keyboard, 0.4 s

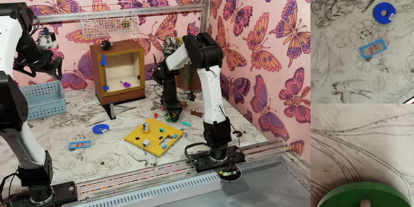R 73 698 1076, 9 100 1, 30 -1 -96, 72. L -356 379 828, 12 89 43, 96 0 -27, 93. Camera 715, 0 51 86, 100 0 0

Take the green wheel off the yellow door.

R> a1 r1 x40
